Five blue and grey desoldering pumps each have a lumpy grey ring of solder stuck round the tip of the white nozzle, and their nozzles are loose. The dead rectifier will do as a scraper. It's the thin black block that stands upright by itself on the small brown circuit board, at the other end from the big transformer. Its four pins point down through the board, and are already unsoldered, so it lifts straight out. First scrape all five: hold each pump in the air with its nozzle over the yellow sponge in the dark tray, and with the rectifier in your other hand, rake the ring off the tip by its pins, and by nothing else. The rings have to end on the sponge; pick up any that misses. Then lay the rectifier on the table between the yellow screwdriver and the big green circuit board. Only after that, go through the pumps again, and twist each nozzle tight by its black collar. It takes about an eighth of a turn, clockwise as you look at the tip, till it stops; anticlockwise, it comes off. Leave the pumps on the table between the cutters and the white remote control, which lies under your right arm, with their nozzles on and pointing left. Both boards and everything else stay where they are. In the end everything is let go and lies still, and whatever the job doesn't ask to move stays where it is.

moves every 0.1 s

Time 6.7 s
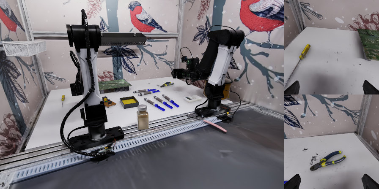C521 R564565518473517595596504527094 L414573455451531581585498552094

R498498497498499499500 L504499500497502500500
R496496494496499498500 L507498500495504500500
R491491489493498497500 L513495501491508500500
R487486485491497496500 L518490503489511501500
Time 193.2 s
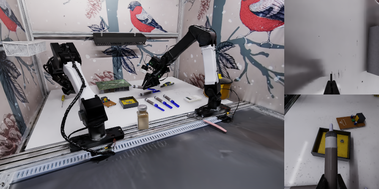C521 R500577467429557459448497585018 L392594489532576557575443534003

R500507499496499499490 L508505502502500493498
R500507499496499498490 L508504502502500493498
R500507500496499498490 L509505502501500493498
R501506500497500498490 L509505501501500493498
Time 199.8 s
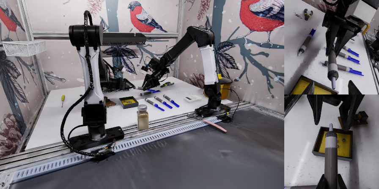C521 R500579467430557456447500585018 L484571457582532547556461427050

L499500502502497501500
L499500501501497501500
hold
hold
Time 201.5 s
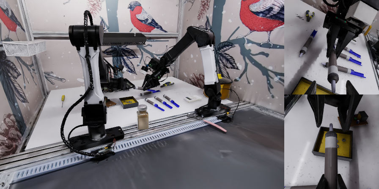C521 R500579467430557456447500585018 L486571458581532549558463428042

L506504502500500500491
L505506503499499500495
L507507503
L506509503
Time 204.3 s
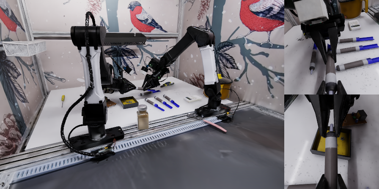C521 R500579467430558458447498585018 L489573459581531549544523413018

R500498498 L500500500500500500490
R500498498
hold
hold
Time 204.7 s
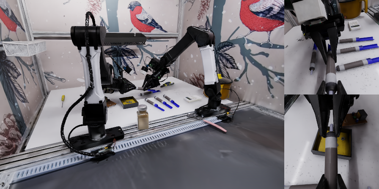C521 R500579467430557457448500585018 L489572459582531549544522413018

L500501500500500500523
L500501500500500500523
L499501500500500500517
R503507502502501497490 L500497500
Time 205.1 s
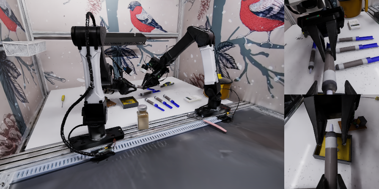C521 R499577466429553454446500584018 L489574459581532549544521413040

R504509503502501496490 L500496500
R504510503502501496490 L500496501
R509509506503501496490 L500496501
R513508510503501497490 L500496501
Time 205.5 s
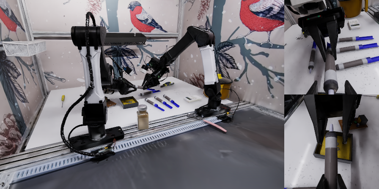C521 R500577466430555454446500584018 L489574459581532549544521413040

R523508519502502496490 L498496499
R531507527502502496490 L496496498
R525506521502501496490 L497496497
R524506521502500496490 L497496496499500499500
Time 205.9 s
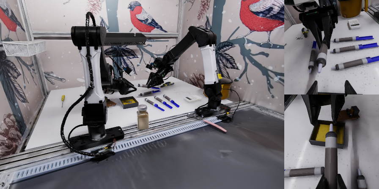C521 R507578475429557459450499586018 L489574459581532549544521413040

R526508522501499495490 L495496495498499498500
R532510527501500493490 L494495494496499497500
R527510521501500494490 L496496494497499497500
R528510518501500493490 L497496494494498495500
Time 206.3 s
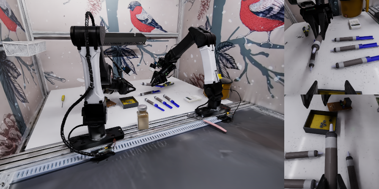C521 R515578485429560463452497587018 L488574458581532549546519413040

R528511519500499493490 L498497495491498493500
R532511526500500492490 L498496496489497492500
R528510522500500493490 L498495496491497493500
R530510519499500492490 L499495497490497493500
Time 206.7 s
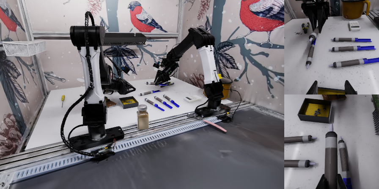C521 R522579494431564466453497588018 L487574457581532549549509413040

R530510518499499492490 L499495497488496492500
R533510524499500492490 L499496497486495491500
R528510516498500493490 L499495498489496492500
R529510515498500492490 L499495498490496492500
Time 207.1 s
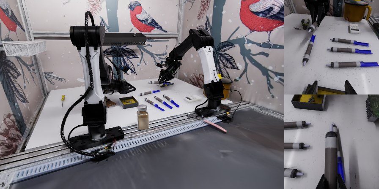C521 R529580503433567469455496589018 L487574457581533549553496415040

R529510516498500492490 L499495498489496492500
R532510523498500492490 L499495499488495491500
R529510517497500493490 L499495499490496493500
R531511516497500492490 L499495499490496493500
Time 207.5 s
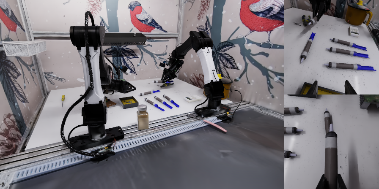C521 R537581513435571473457495590018 L487574457581533549556484418040

R531511515496500492490 L499495499490496493500
R533510521497500492490 L499494499488495492500
R528510515496500493490 L499494499491496493500
R530512514496500492490 L499494499491496493500
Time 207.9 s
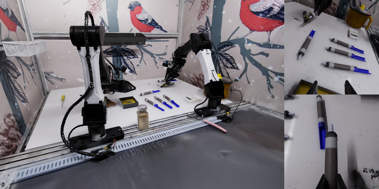C521 R544582522438574476458494591018 L487574457581533548557473423040

R530513514495500492490 L499495499491496494500
R530513516495500492490 L498495499491496494500
R530520513495501493490 L498495500494497495500
R527524507494500494490 L499495500497498497500
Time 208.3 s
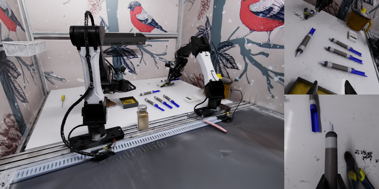C521 R552584531441578479460494591018 L487574457581533548558464427040

R521525502494500494490 L499494500
R514525499494499495490 L499494500
R509523495494499496490 L499495500
R507521494495499497490 L499495500
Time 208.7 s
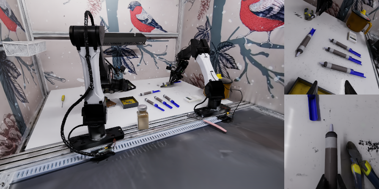C521 R555590533443579478459496591018 L487573457581533549558463428040

R506520495496499498490 L499498500
R506519495496500498490
R506520494496500498490
R507521492495500498490
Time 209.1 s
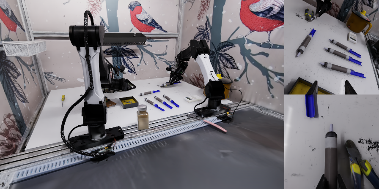C521 R555592534442579479459494591018 L487572457581533549559463428040

R507523491494500498490
R507521490494500497490
R506519490494500497490
R506515489494500498490
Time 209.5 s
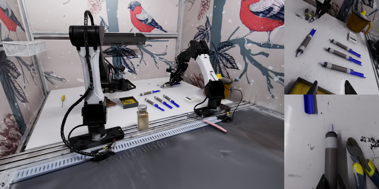C521 R555594534443579479459494591018 L487573457581533549559463428040

R505513490494500498490
R506513489493500498490
R505513489493500498490
R505512489494500498490
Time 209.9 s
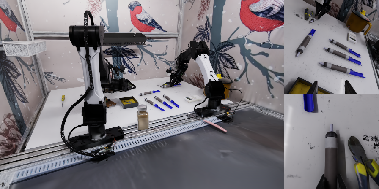C521 R556596533443579478459496591018 L487572457581533549559463428040

R504508491495500498490
R503502494497500499490
R501500497
R501500498
